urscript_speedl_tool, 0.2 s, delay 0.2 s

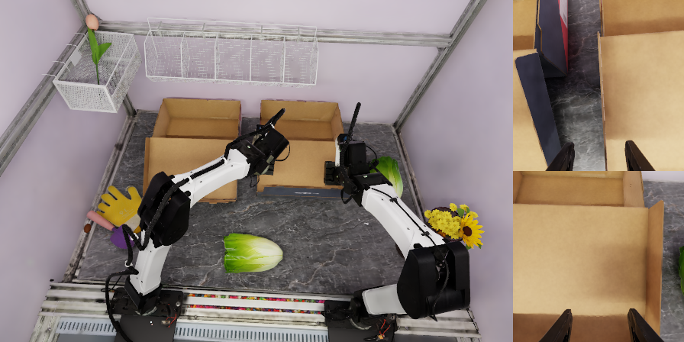R 266 747 501, 1 73 68, 100 -1 0, 50. L 18 771 544, -1 80 60, 100 6 -7, 44. Camera 908, 2 83 55, 100 -2 0

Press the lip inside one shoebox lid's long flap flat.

speedl(in_tool([-0.048, -0.114, -0.051, -0.03, 0.48, -0.02]), a=5) # right
rq_move(118) # right
speedl(in_tool([-0.089, -0.082, -0.015, -0.01, -0.05, 0.49]), a=5) # left
rq_move(131) # left
